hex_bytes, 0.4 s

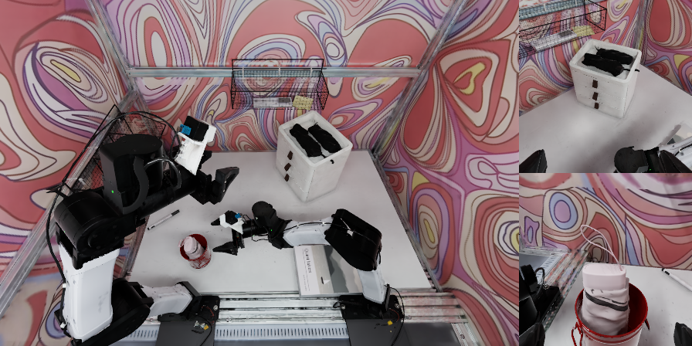R -148 713 316, -98 11 -18, -18 0 98, 88. L -85 356 321, 58 35 74, 79 0 -62, 75. Camera 882, 0 77 64, 100 0 0

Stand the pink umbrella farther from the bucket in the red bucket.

done
